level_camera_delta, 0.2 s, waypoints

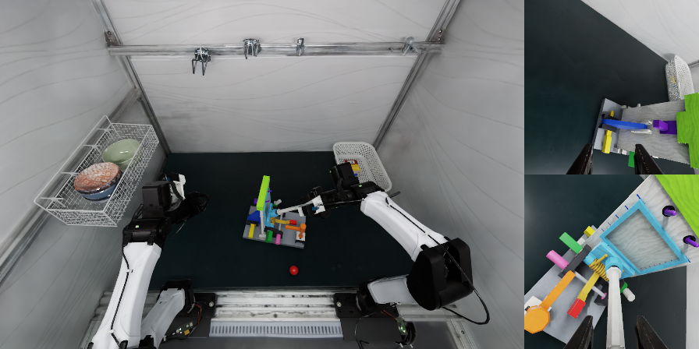R 132 662 405, -78 62 13, -31 -55 78, 33. L -204 606 398, 40 57 72, 79 -61 4, 36. Camera 862, -1 76 65, 100 1 0

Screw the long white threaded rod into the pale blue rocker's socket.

R501506506499503498495 L500500500500500500501
